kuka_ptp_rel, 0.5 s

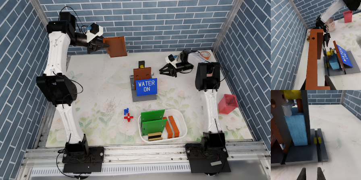R joints 1 153 127 -71 -75 -96, 487 -137 75, -4 97 -25, 100 4 -2, 16. L joints 3 120 136 -80 66 86, 436 167 353, 20 -91 -37, -93 -5 -37, 24. Camera -179 35 836, 57 0 -82, -3 -100 -2

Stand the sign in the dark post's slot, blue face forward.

R: PTP_REL {A1 1.04, A2 -13.59, A3 -24.01, A4 3.70, A5 -0.97, A6 1.39}
R: GRIP(25.9)
L: PTP_REL {A1 -15.31, A2 -18.92, A3 -8.59, A4 -1.07, A5 -13.07, A6 -20.07}
L: GRIP(0.0)
